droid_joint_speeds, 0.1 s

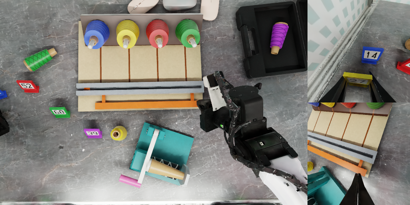R joints 15 89 48 -17 -15 3, 339 -164 70, 43 38 -82, 35 -91 -24, 0. L joints 24 84 24 18 -3 1, 312 460 36, 65 37 -67, 45 -89 -5, 44. Camera 278 -4 719, 10 -3 -99, 0 -100 3

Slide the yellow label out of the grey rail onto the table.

[0.00, 0.01, 0.00, 0.00, 0.00, 0.00, 1.00, 0.01, 0.00, -0.03, 0.04, 0.02, 0.00, 1.00]
